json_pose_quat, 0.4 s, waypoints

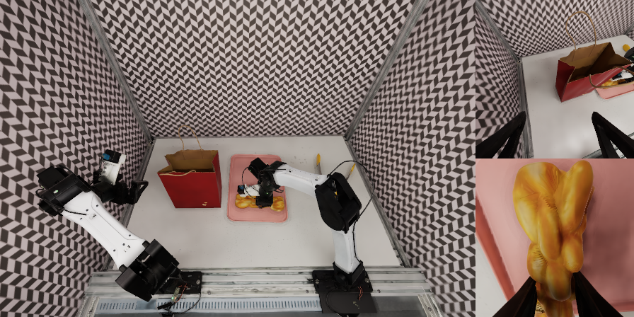R 310 -34 31, 3 13 -99, 99 -10 2, 51. L 238 405 320, 76 -26 -60, -32 -95 2, 93. Camera -131 62 879, 63 1 -78, -1 -100 -1
{"right": {"position": [0.310, -0.034, 0.031], "rotation": [0.038, -0.739, -0.670, -0.055], "gripper": 0.051}, "left": {"position": [0.238, 0.405, 0.320], "rotation": [0.079, 0.882, -0.140, 0.442], "gripper": 0.093}}

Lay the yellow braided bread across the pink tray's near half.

{"right": {"position": [0.304, -0.025, 0.020], "rotation": [0.053, -0.730, -0.679, -0.059], "gripper": 0.036}, "left": {"position": [0.238, 0.405, 0.319], "rotation": [0.082, 0.883, -0.141, 0.440], "gripper": 0.094}}
